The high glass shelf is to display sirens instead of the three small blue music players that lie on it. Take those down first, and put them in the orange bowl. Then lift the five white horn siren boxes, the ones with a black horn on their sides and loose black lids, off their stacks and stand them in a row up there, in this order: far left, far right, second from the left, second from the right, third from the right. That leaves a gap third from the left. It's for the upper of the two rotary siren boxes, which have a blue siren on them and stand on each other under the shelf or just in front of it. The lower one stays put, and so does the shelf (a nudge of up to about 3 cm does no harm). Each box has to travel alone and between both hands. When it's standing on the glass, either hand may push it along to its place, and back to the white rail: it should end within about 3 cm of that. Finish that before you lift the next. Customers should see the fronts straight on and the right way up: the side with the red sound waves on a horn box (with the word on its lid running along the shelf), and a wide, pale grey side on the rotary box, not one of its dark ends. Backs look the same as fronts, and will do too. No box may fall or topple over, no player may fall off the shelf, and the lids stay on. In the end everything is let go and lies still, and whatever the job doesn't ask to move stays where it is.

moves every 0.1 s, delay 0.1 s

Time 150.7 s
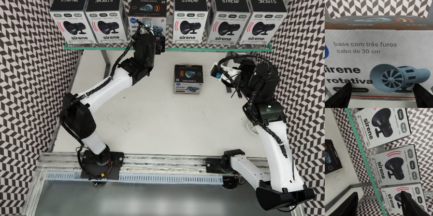C563 R559631368475519595531409527058 L485637412504515599600501496088

hold
L497500493500498500500
L495500486499497500500
L494499472499496500500
L493498459499496500500
L493495446
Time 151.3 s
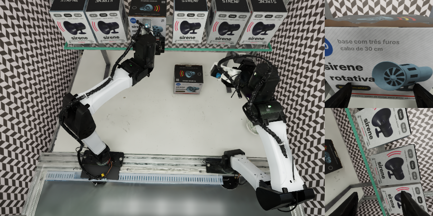C563 R559631368475519595531409527058 L484639409501516599600503499088

L496489439
L495489443500500498500
L495493450
L495499462498500499500
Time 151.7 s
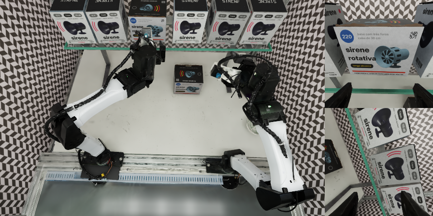C563 R559631368475519595531409527058 L485633393503514599600501497088

L497503470
L496506479
L496507485
L495506488
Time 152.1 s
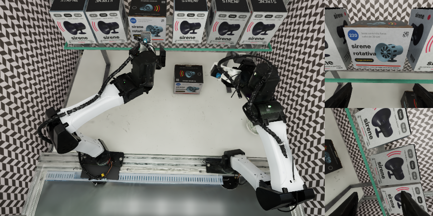C563 R559630368475519595531409527058 L485632388502514599600501497088

L495505489
L496505489
L496505489
L497503491
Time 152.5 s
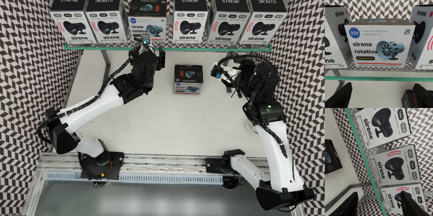C563 R559630368475519595531409527058 L484633387502515599600502498088

L498501495
L499501498
L500502500
hold
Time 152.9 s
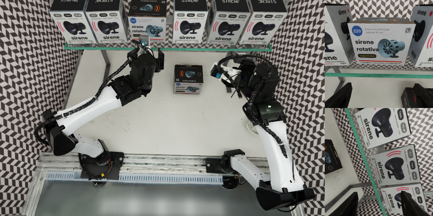C563 R559630368475519595531409527058 L484634385502516599600501498088

hold
hold
hold
hold
